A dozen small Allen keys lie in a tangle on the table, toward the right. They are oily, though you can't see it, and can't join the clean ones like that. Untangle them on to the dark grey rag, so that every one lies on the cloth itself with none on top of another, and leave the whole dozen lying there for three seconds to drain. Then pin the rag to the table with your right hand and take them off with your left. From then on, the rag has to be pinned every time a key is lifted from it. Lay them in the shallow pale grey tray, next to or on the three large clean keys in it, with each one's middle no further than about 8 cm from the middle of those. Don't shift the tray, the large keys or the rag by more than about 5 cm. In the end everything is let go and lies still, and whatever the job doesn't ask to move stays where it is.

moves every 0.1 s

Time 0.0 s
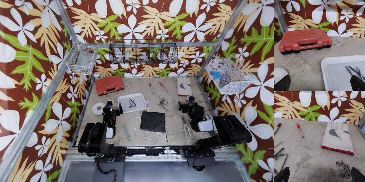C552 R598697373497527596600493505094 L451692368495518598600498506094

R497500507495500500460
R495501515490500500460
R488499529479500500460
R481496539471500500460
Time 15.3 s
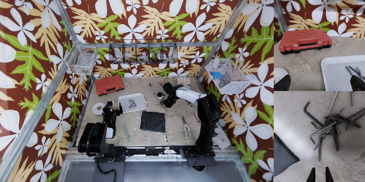C552 R563713369498600506569497573013 L451692368495518598600498506094

R502524498494501496500
R502521498496501497500
R502519498496501497500
R502518499496501497500
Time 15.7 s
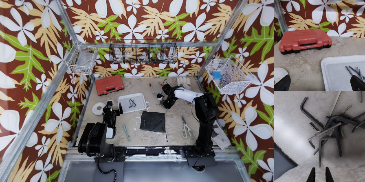C552 R563717369499600503569498573013 L451692368495518598600498506094

R503519498496501497500
R503519497496501497500
R503518498496501497500
R503515497496501497500
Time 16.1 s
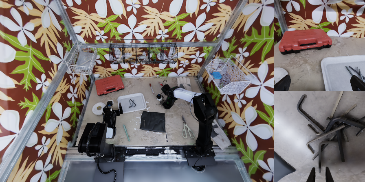C552 R563720369499600502569499573013 L451692368495518598600498506094

R503514497496501497500
R503510497497501497500
R503508498498501498500
R503508498498501498500
R503508498497501498500
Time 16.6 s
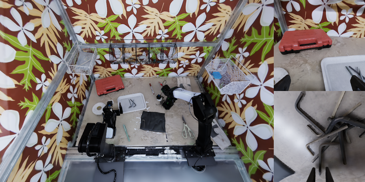C552 R563721369500600501569500573013 L451692368495518598600498506094

R503508497497501498500
R502506498
hold
hold
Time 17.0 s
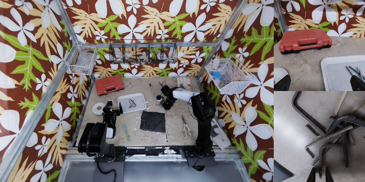C552 R563723369500600499569500572013 L451692368495518598600498506094

hold
hold
hold
hold
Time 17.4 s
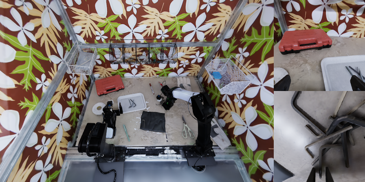C552 R563723369501600499569500572013 L451692368495518598600498506094

hold
hold
R501501500500500500486
R501501499500500500486
R500501498
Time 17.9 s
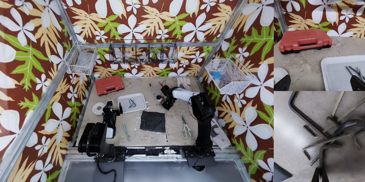C552 R564723369501600500569499572003 L451692368495518598600498506094

R500501498
R500501497
R500501497
R500501497
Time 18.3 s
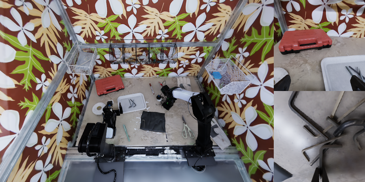C552 R564723369501600500569499572003 L451692368495518598600498506094

R501501498
R501501497
R500501497
R500501497
R500501497
R500501497
R500496498500500500498
R500490498501500501498
R500478499504500502498
R500467500506500503498
R494460499508502504498
R488453501510505506498
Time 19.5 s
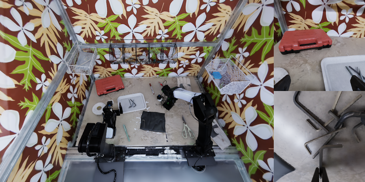C552 R564719368501600501570499571003 L451692368495518598600498506094

R475459496508512506498
R464469489505517505498
R450477483501524505498
R441479482501530506498
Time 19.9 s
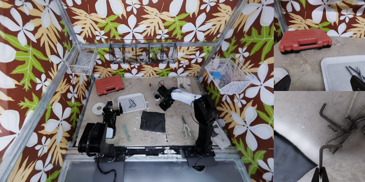C552 R553714363499600504579499561003 L451692368495518598600498506094

R434480483501537506498
R433486479499541505498
R434489478498543504498
R435488477498544504498
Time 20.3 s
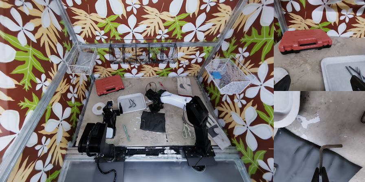C552 R531714356497600503595502532003 L451692368495518598600498506094

R441487480498541503498
R446486482499539502498
R459490486499533501498
R469493488499527500498
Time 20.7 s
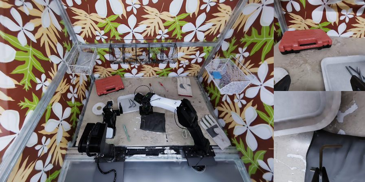C552 R514714350496600502600504500003 L451692368495518598600498506094

R485496494500519499498
R492497499500512499498
R497493502501507499498
R496489503502504500498
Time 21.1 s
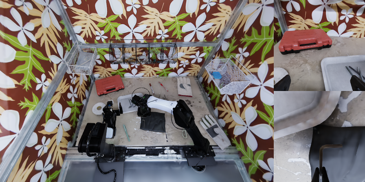C552 R512717348500600499599500487003 L451692368495518598600498506094

R495486504503502501498
R495486504503501502498
R495486504503500502498
R496487504503500502498
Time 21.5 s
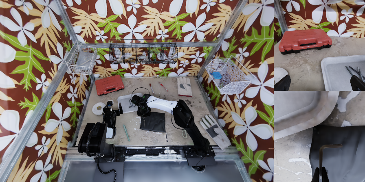C552 R512716349499600499599501486003 L451692368495518598600498506094

R496488503503500502498
R498491502
R499492502
R499492502
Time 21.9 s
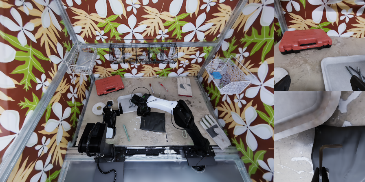C552 R511716349499600500599501486003 L451692368495518598600498506094

R499492502
R499493501
R499493501
R499494501
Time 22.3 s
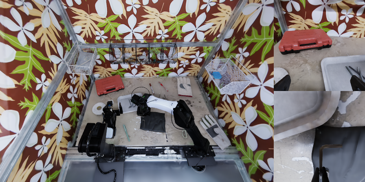C552 R511715349499600501599501486003 L451692368495518598600498506094

R499495501
R499497500
hold
hold
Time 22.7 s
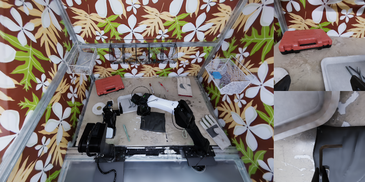C552 R511714349498600502599502486003 L451692368495518598600498506094

hold
R500506499499500499498
R500512498499500498498
R500517498498500497498
R501522498498500496498
R501524499497500496498
R502527499497500495498
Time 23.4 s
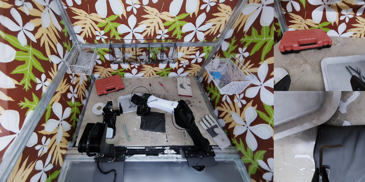C552 R511714349498600502599502486003 L451692368495518598600498506094

R502526499497500496514
R502523499497500496510
R502520499498500497508
R502520499498500497500
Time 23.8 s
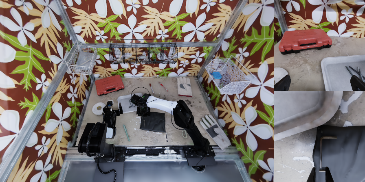C552 R511715349499600501599501486013 L451692368495518598600498506094

R502520499498500497500
R502520499498500496500
R502513499498500497500
R501502500500500499500
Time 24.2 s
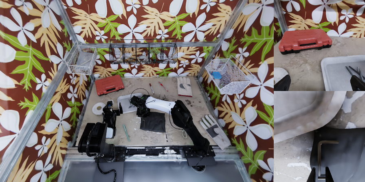C552 R511719349502600499599498486013 L451692368495518598600498506094

R499482501502500503500
R498468502504500506500
R499460504505500507500
R500453506506501508500
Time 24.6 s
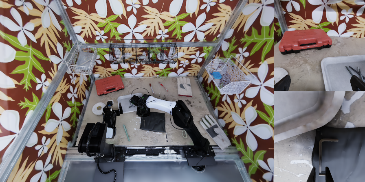C552 R510716349499600501599501486013 L451692368495518598600498506094

R508461517507502506500
R517472527507504503500
R528482541507506500500
R537486554509507499500
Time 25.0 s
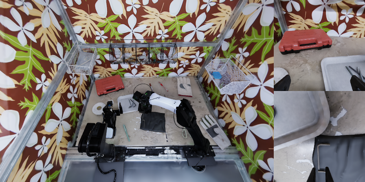C552 R515711357498600506598504481013 L451692368495518598600498506094

R543486563511507499500
R546486566512506499500
R547486568513506499500
R548487569513506499500
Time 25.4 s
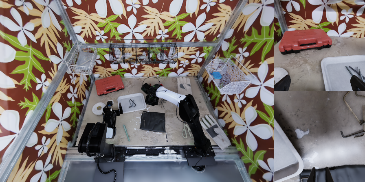C552 R531710376502599514596502471013 L451692368495518598600498506094

R546487567513505499500
R544488566513505499500
R539492559511504498500
R535498551509503498500
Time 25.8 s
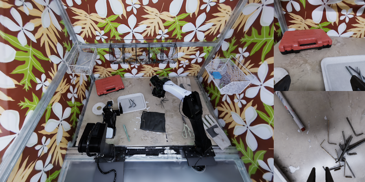C552 R546707394505597525593505463013 L451692368495518598600498506094

R526500537506502498500
R519499527505500498500
R510497518504499499500
R504496512504499500500
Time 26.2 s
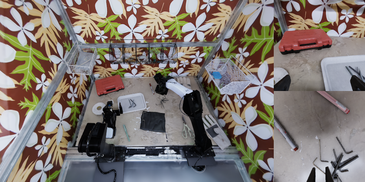C552 R553708401508596527592504461013 L451692368495518598600498506094

R501497508503499500500
R501497508
R501498507
R501497507
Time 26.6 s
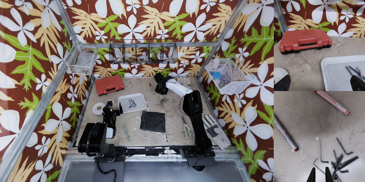C552 R553708402508596528592504461013 L451692368495518598600498506094

R500498506
R500499504
R500500502
hold
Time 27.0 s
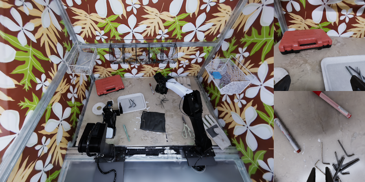C552 R553707403507595530592505462013 L451692368495518598600498506094

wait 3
R500514498497499499500
R499524497495499498500
R499530496494498498500
R498526496495498498500
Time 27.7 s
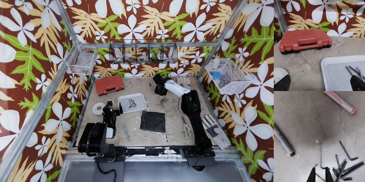C552 R553714402509596526593501463013 L451692368495518598600498506094

R498518498497499499500
R498513498
R499513498498500500500
R500513498
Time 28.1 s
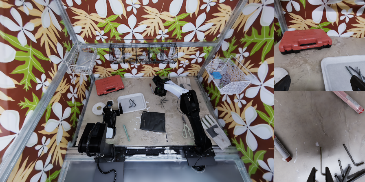C552 R553718403510596525593500463013 L451692368495518598600498506094

R501515496496500499500
R501515495496500499500
R501514495496500499500
R500510496
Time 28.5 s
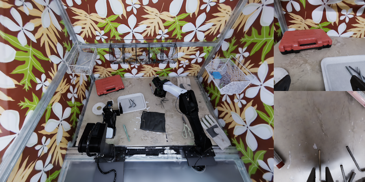C552 R553722402511597522593498463013 L451692368495518598600498506094

R500506497
R500504497
R500504497
R500505497
R500504497
R500504497
R500504497
R500504497
R500504497
R500504497
R500504497
R500504497
R500504497498500500487
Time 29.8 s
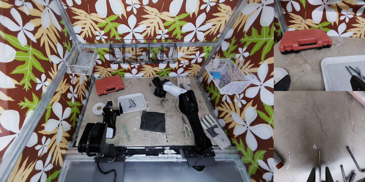C552 R553722402511597522593498463013 L451692368495518598600498506094

R500504497498500500487
R502504497
R502504496
R502503496
R501503497
R501503498
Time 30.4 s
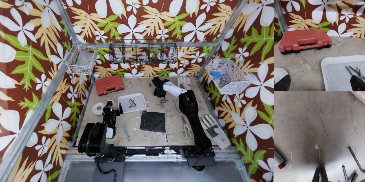C552 R552722403510597523593499463002 L451692368495518598600498506094

R501503498
R501503498
R501503498
R501503498
R501503498
R501503498
R501503498
R501497498500500500499
R501492498
R501481499502500501499
R501470499504500502499
R497462495505499503499
R494454491506499504499
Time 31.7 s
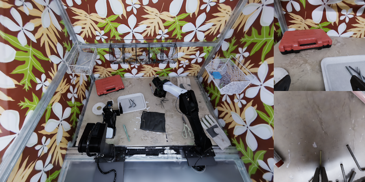C552 R553722401511597521593498464002 L451692368495518598600498506094

R485454480505498505499
R474454472505496506499
R462457458504495507499
R457461449503495508499
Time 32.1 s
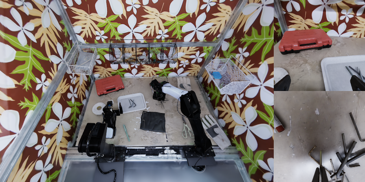C552 R547719388509598516595496469002 L451692368495518598600498506094

R455464440502495508499
R455465436501495509499
R455465434501496510499
R456466432500496511499
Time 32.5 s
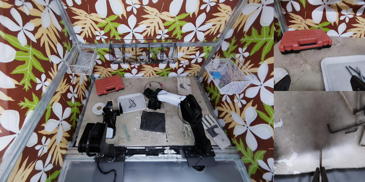C552 R534718364507599509598495478002 L451692368495518598600498506094

R460468434500497511499
R462469436499497511499
R467471443499498510499
R470472448499499510499
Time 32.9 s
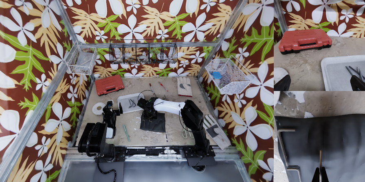C552 R523717341503600503599497486002 L451692368495518598600498506094

R477477461500500509499
R482481470500501507499
R486483486502502507499
R489484496503502506499
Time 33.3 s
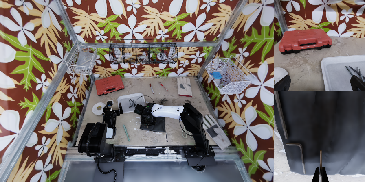C552 R520718331503600499599497487002 L451692368495518598600498506094

R491484501503502506499
R492483503504501506499
R492483503504501506499
R492483504504501506499
R492483504504501506499
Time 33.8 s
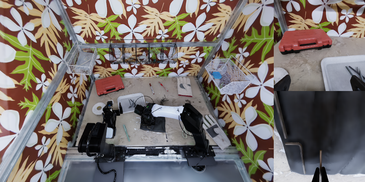C552 R519718331503600498599497487002 L451692368495518598600498506094

R492483504504501506499
R493483503504500506499
R494484503503500505499
R496488502502500503499
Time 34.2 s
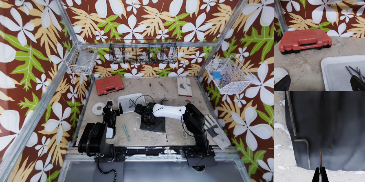C552 R518714331498600501599502486002 L451692368495518598600498506094

R498494502
hold
hold
hold
R499505500
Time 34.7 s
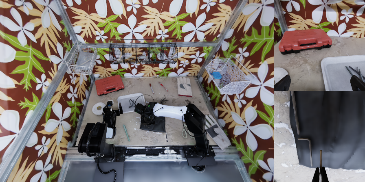C552 R517713332497600502599503486002 L451692368495518598600498506094

R500511499499500497499
R501517499499500496499
R502522499498500495499
R502524500498500495499
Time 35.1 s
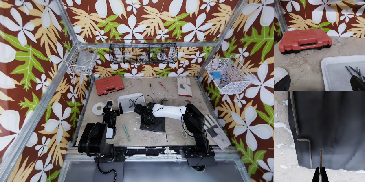C552 R517715331499600501599501486002 L451692368495518598600498506094

R502523500498500495499
R501517501499500497514
R500513501500500498511
R500510501500500498508
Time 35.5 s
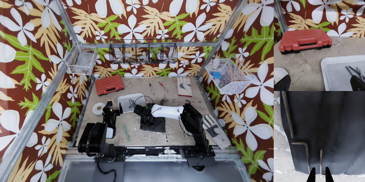C552 R517717331500600500599500486013 L451692368495518598600497506094

R501510501
R501510501
R501510501
R500503501500500499500
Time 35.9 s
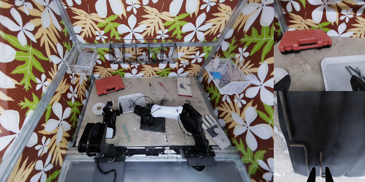C552 R518719331502600500599498486013 L451692368495518598600497506094

R499495501501500501500
R498480501502500504500
R498469501503500507500
R500461507505499508500
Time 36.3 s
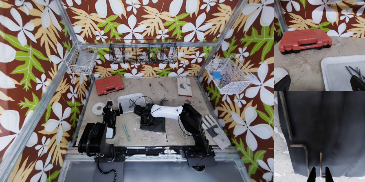C552 R518718331501600500599499486013 L451692368495518598600497506094

R503455512506499509500
R511466525505497506500
R519478535505496502500
R528487551505494499500
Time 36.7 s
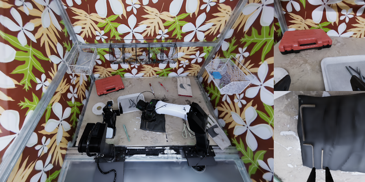C552 R520709339494600505599506487013 L451692368495518598600497506094

R533489559505492498500
R537490566505489498500
R541494569505487497500
R546501570504486495500
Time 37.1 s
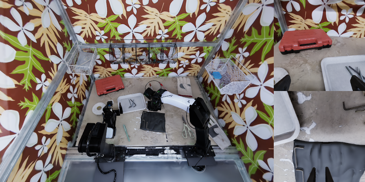C552 R532706361494599511599507491013 L451692368495518598600497506094

R549504570503485494500
R550503568502484495500
R551501566502483496500
R550500558502484496500
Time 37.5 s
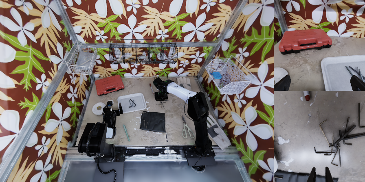C552 R549707384497599515600503499013 L451692368495518598600497506094

R547501552501484497500
R541502542499485497500
R536502536499486498500
R526502522498489499500
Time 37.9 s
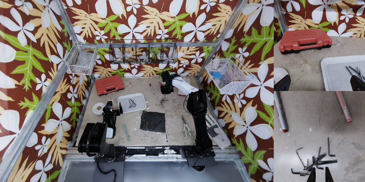C552 R563707400499598517600499509013 L451692368495518598600497506094

R519503512497491500500
R509502504497493501500
R503502500497494501500
R499502497498496502500
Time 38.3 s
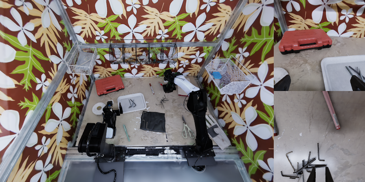C552 R567707403500599517599498513013 L451692368495518598600497506094

R499502497498497502500
R499503498498498502500
R499503498498498502500
R499502498498498502500
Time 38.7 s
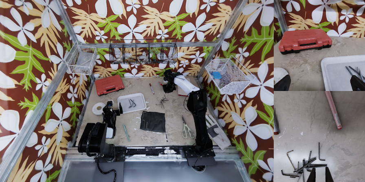C552 R567707402499599516599499515013 L451692368495518598600497506094

R499503498
R499502498
R500502499
hold
